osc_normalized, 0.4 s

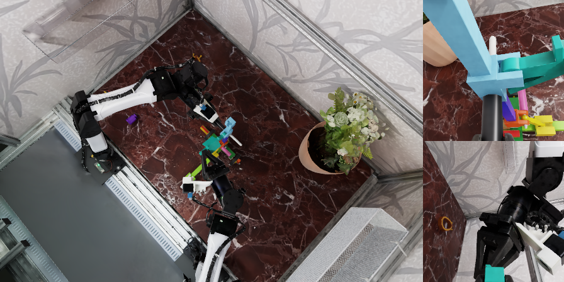R 267 -33 290, 29 96 -5, 24 -2 97, 12. L 378 28 250, 11 -87 -49, -98 -2 -18, 15. Camera 179 -152 1166, 15 15 -98, 71 -70 0

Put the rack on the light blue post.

[-0.010, -0.002, -0.060, -0.005, -0.169, 0.009, 1.00, 0.000, 0.000, 0.000, 0.000, 0.000, 0.000, 1.00]
